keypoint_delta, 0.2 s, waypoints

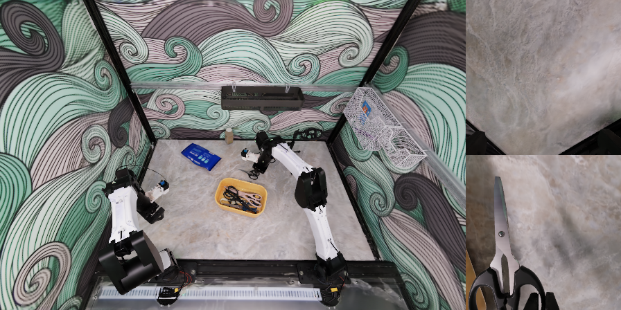R 134 819 579, -21 97 11, 48 1 88, 5. L -323 755 328, 10 99 14, 79 1 -61, 88. Camera 893, 1 77 64, 100 -1 0

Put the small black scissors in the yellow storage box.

R500492500500498509495498501 L500500500504501498497501503
